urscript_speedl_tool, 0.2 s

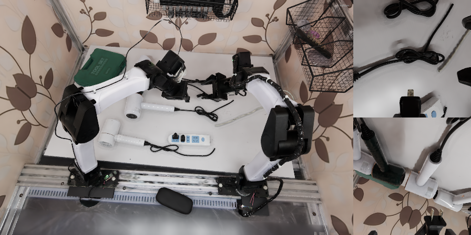R 124 666 481, -73 64 22, 2 35 -94, 54. L 40 671 452, 53 83 14, 82 -47 -32, 14. Camera 833, 1 88 47, 100 -1 0

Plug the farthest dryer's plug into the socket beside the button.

speedl(in_tool([0.182, -0.094, -0.033, -0.19, 1.05, -0.61]), a=5) # right
rq_move(106) # right
speedl(in_tool([-0.093, 0.056, 0.015, 0.29, -0.32, 1.06]), a=5) # left
rq_move(255) # left
